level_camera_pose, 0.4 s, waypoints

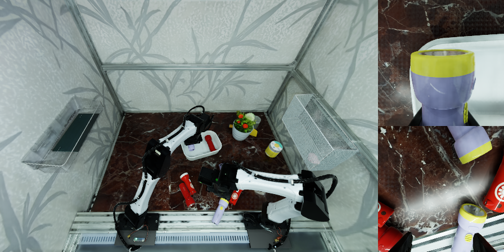R 140 775 236, 3 99 14, 92 3 -38, 62. L 7 772 512, -16 95 25, 96 9 28, 36. Camera 882, 0 77 64, 100 0 0
R535694309503599514592503462062 L502693378484595525596509528036

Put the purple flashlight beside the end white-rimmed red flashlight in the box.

R539699291508599510585498447064 L501694377480595523594513531000
